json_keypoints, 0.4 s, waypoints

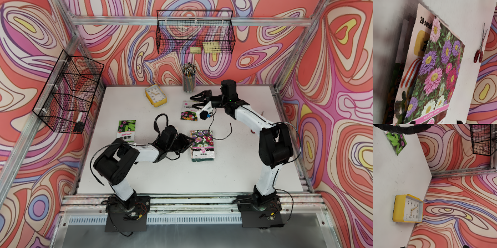R 422 -3 235, 23 94 -27, 27 21 94, 45. L 293 8 62, 42 -74 -53, 25 -47 85, 30. Camera -192 39 985, 54 -1 -84, -1 -100 0
{"right": {"points": [394.7, -115.6, 267.2, 413.5, -10.0, 204.4, 430.8, 3.4, 265.4]}, "left": {"points": [242.4, 96.4, 125.5, 299.1, -3.7, 83.2, 286.6, 19.5, 41.0]}}

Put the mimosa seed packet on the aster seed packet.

{"right": {"points": [393.8, -110.8, 265.1, 412.5, -5.5, 201.5, 430.3, 8.1, 262.8]}, "left": {"points": [229.5, 133.0, 159.5, 286.6, 40.2, 105.0, 274.2, 62.4, 70.9]}}
